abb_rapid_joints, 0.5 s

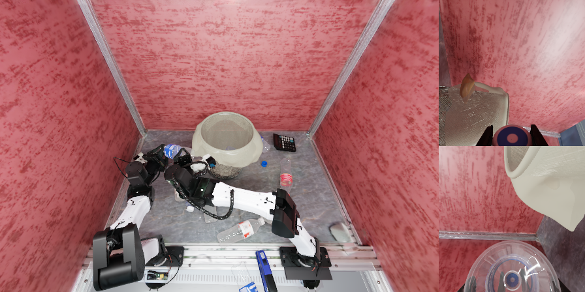R joints 72 126 116 -12 58 99, 317 197 294, 96 18 -19, -15 -22 -96, 58. L joints 13 68 28 41 29 -105, 379 304 262, 96 -28 0, 7 25 97, 29. Camera -117 63 882, 64 -1 -77, 0 -100 1
T_ROB_R: MoveAbsJ [71.9,126.2,115.6,-11.8,58.3,99.3], vmax, fine, tool0;
T_ROB_R: g_MoveTo 57.5;
T_ROB_L: MoveAbsJ [13.0,68.4,28.2,40.8,29.0,-105.5], vmax, fine, tool0;
T_ROB_L: g_MoveTo 29.3;

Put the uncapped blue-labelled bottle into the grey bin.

T_ROB_R: MoveAbsJ [71.4,125.3,110.8,-2.0,57.2,91.6], vmax, fine, tool0;
T_ROB_R: g_MoveTo 16.2;
T_ROB_L: MoveAbsJ [13.5,66.5,32.5,28.7,30.5,-101.9], vmax, fine, tool0;
T_ROB_L: g_MoveTo 0.0;
